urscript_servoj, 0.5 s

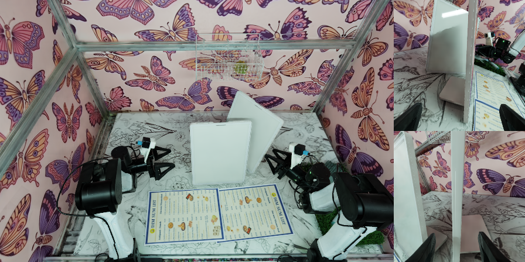R joints -3 100 20 81 -42 14, 370 -213 150, 78 62 0, 60 -76 -25, 51. L joints 9 110 38 66 84 -12, 358 191 147, 26 -97 0, -92 -25 32, 90. Camera -117 85 888, 64 0 -77, -1 -100 0
servoj([-0.0526, 1.7531, 0.3407, 1.4136, -0.7323, 0.2421]) # right
rq_move(110) # right
servoj([0.1524, 1.9278, 0.6623, 1.1498, 1.4631, -0.2014]) # left
rq_move(0) # left

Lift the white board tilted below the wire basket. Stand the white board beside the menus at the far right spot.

servoj([0.0363, 1.8157, 0.4358, 1.3602, -0.6260, 0.2428]) # right
rq_move(113) # right
servoj([-0.0548, 2.0007, 0.7572, 1.1935, 1.3859, -0.2581]) # left
